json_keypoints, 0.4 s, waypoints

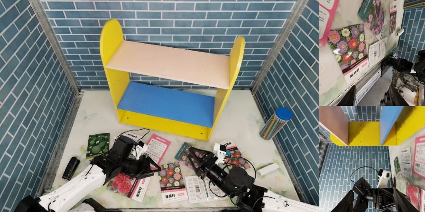R 191 -72 216, 72 70 -1, 0 -2 -100, 58. L 160 72 123, 3 -82 -57, 4 -57 82, 49. Camera -123 61 882, 64 -1 -77, -1 -100 1
{"right": {"points": [104.6, -155.9, 217.9, 190.8, -71.7, 255.5, 190.6, -72.9, 177.4]}, "left": {"points": [156.2, 170.5, 191.0, 160.9, 52.3, 151.0, 158.4, 91.5, 94.3]}}

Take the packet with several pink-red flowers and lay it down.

{"right": {"points": [104.6, -155.8, 218.0, 190.8, -71.6, 255.8, 190.6, -72.9, 177.3]}, "left": {"points": [156.4, 170.1, 193.7, 161.0, 51.3, 155.2, 158.9, 90.6, 97.4]}}
